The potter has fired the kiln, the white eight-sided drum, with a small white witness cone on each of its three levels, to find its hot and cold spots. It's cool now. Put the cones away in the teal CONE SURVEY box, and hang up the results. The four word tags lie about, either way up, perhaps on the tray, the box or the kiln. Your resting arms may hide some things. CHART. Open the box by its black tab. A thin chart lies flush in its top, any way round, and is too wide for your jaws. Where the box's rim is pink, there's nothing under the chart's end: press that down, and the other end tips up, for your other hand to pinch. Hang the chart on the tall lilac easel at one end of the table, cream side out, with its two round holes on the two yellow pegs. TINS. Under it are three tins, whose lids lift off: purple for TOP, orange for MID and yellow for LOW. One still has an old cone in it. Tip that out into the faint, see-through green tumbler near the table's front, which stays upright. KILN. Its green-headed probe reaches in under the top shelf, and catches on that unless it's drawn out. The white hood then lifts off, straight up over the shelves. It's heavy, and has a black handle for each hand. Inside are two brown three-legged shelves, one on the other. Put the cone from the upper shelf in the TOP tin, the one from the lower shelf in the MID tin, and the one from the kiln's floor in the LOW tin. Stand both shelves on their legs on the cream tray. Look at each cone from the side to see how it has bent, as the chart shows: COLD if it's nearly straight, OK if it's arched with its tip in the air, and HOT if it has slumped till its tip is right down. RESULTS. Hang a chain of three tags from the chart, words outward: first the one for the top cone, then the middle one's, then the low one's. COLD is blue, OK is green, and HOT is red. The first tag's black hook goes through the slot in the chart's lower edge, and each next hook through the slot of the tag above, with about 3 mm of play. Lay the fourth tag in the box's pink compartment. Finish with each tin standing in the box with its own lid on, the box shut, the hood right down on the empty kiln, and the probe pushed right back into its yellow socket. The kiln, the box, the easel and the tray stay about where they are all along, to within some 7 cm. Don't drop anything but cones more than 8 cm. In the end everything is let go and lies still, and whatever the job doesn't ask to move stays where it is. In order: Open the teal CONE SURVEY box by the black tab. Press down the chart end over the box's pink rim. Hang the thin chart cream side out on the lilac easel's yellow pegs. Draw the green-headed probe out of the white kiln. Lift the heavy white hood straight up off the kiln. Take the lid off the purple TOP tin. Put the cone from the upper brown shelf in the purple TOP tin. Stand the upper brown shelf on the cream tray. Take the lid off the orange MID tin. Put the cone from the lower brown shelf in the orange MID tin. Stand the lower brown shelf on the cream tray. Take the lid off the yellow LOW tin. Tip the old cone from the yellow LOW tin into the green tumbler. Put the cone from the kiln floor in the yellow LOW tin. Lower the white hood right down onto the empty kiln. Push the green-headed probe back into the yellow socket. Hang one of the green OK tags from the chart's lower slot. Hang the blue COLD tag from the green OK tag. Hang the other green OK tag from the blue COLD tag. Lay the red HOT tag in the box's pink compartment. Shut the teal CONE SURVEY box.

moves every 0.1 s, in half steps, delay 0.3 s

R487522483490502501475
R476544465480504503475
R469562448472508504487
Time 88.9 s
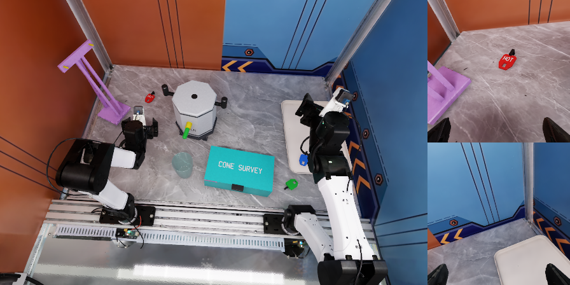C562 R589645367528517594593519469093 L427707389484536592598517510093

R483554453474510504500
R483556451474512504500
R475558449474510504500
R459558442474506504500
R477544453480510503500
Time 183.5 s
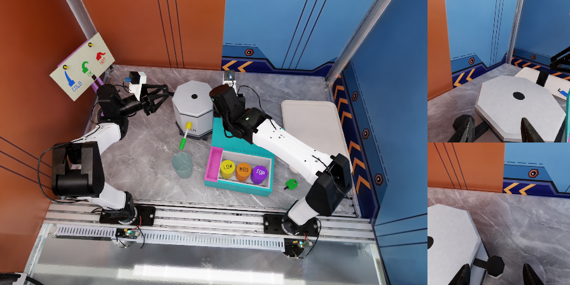C562 R514660383495550587600499506049 L458661392588499548548489413049

L493482516512516499500
L493484514510512499500
L493482514510512499500
L493484514510510499500
L491486517510508499500
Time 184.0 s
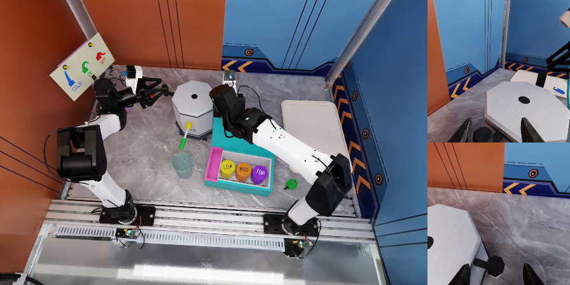C562 R514660383495550587600499506049 L457661396592495540539494408049

L493488516508508500500
L495486510506506502500
L496484506506504502500
L496484504
L496484504
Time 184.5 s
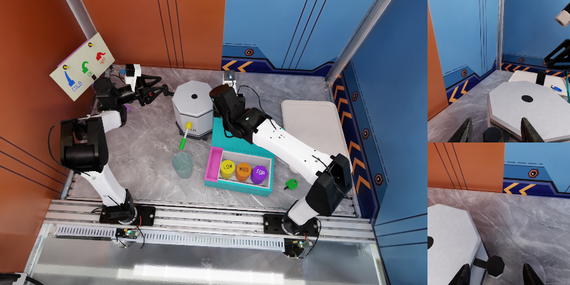C562 R514660383495550587600499506049 L456661398593494535535497407049

L496484506
L496484506
L496488506
L498496502
hold
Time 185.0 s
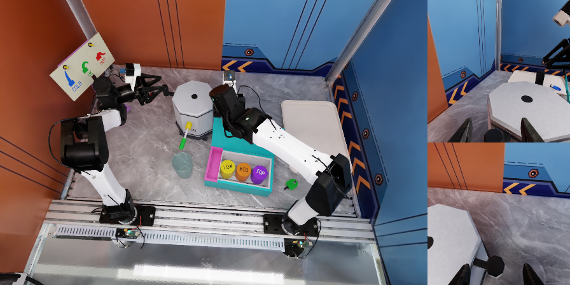C562 R514660383495550587600499506049 L456659398594493534534499406049

hold
hold
hold
R495516510502500502500 L504518504500498500500
R491528519504500504500 L510532505
R491532519 L510532505502496500500
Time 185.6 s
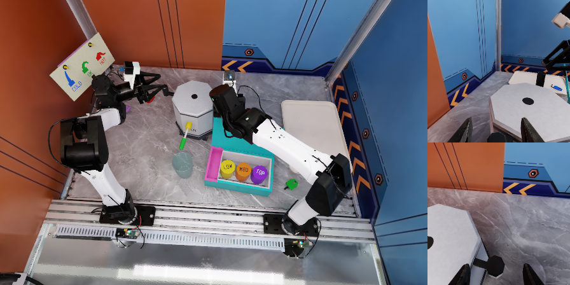C562 R514660383495549587600499506049 L456659398594493534534500406049

R495552516 L512536503
R497562512496500494500 L514532501
R497566510494500492500 L516532499504498500500
R499562510492500492500 L514532499
R500558508492500492500 L512530499
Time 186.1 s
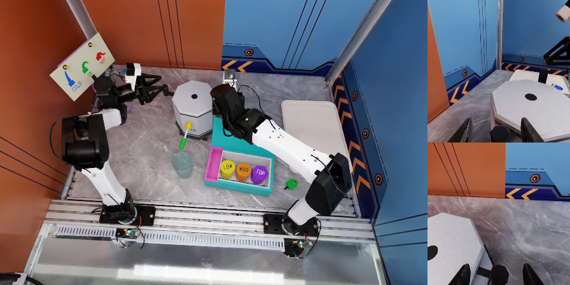C562 R513661386494546589600504505049 L457663399594494535535498406049

R502558506494500492500 L512526499502496500500
R504560506494500492500 L512524499
R502562504491498490500 L514526499
R502556504491498490500 L512524499
R502548502494498492500 L508522498
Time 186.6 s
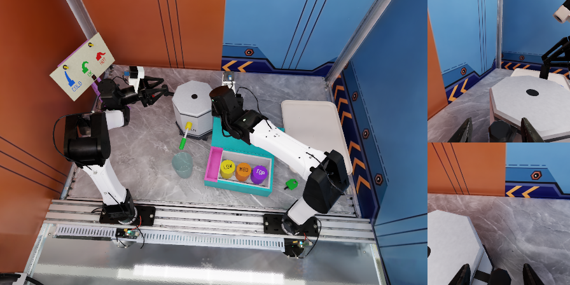C562 R513665387494546589600503505049 L458666400594494535535497406049

R502544500494500492500 L506516498
R502544500494500492500 L506512496
R502542500494500492500 L506512496
R502542500494500492500 L506512496
R504538500494500492500 L506510498
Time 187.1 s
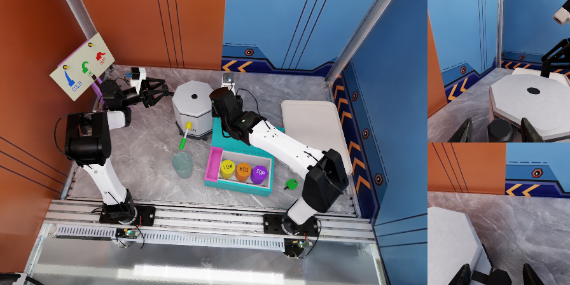C562 R513666388494546588600503505049 L458667400593494535535497406049

R504524500496500494500 L504504500
R502508500
hold
hold
hold
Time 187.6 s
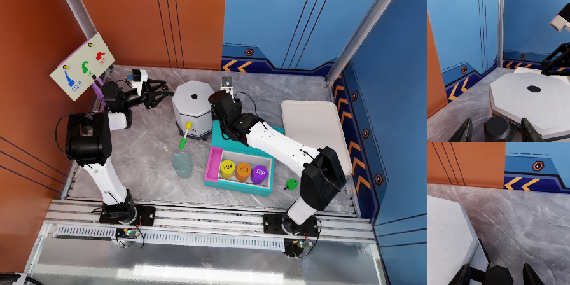C562 R513672388496549587600499505049 L459669400593493536536499407049

R502498500500500500460 L500502500498502500460
R502498500500500500460 L500502500498502500460
R500498500500500500469 L500502500498502500468
R500498500500500500477 L500502500498500498477
R500498500500500500477 L500502500498500498477
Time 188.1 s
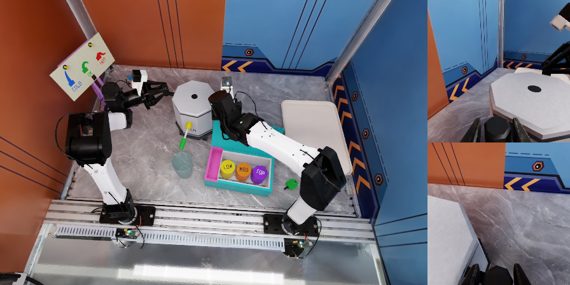C562 R513672388496549587600499505024 L459669399593493536536499407023

R500498500500500500477 L500500500498500500477
hold
hold
hold
hold
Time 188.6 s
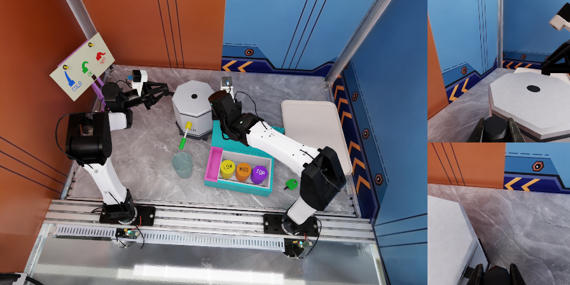C562 R513672388496549587600499505024 L459669399593493536536499407023

R502496498 L500498500
R502494498 L500494500496500498490
R502486498498500498490 L500486500
R502478496 L500480502494500498490
R502468498 L500470500
R502460498 L498462500498500500490
R500456498502500500490 L498458500
R500454496 L500454496
R502454494 L500454496
R502456494 L500454494
R502456494 L500454494
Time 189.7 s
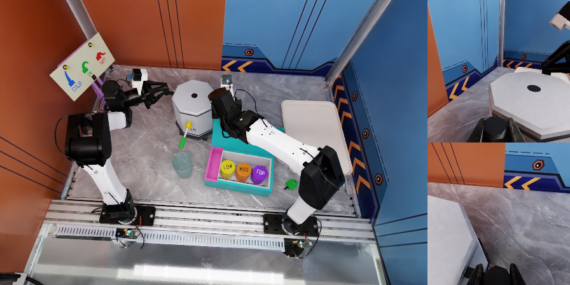C562 R513671388496551586600499505024 L459669400593495537537497407023

R502456494 L500454494
R502456494 L500456494
R502456494 L500456494
R504460496 L500458494
R506466498506502502490 L500464494
